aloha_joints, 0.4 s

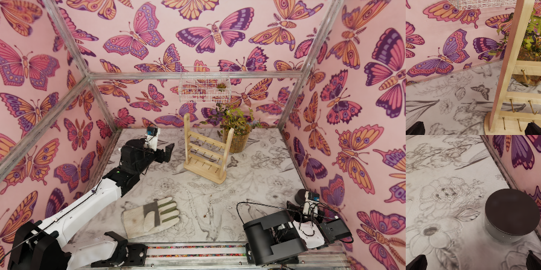R joints -78 55 13 -15 -50 -48, 164 -462 73, 82 -19 -53, -24 -97 -3, 91. L joints -26 67 47 4 -2 1, 369 143 283, 89 -36 -27, -38 -92 -2, 91. Camera -129 -28 851, 69 -1 -72, -1 -100 0
[-0.448, 1.169, 0.829, 0.070, -0.041, 0.010, 1.00, -1.365, 0.962, 0.222, -0.257, -0.879, -0.841, 1.00]

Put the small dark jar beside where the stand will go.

[-0.540, 1.266, 1.014, 0.009, -0.068, 0.005, 1.00, -1.501, 1.134, 0.292, -0.350, -0.992, -1.129, 1.00]
